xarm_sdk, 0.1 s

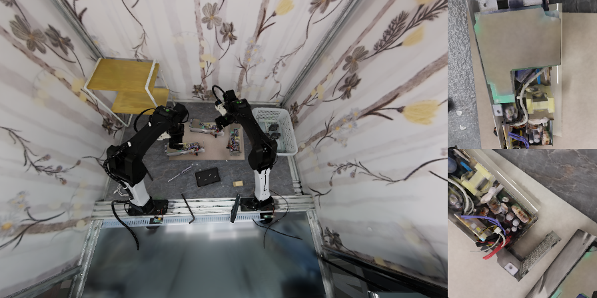R 468 -110 141, 25 21 -95, 58 -81 -3, 93. L 345 149 129, -1 1 -100, 100 5 -1, 95. Camera -5 -37 856, 38 -9 -92, -2 -100 8
right.set_servo_cartesian([468.1, -110.4, 141.2, -178.4, -18.8, 35.0])
right.set_gripper_position(831)
left.set_servo_cartesian([345.4, 148.9, 128.9, -179.2, -0.3, 92.6])
left.set_gripper_position(850)

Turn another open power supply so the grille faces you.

right.set_servo_cartesian([481.9, -45.0, 111.1, -179.4, -27.3, 60.1])
right.set_gripper_position(836)
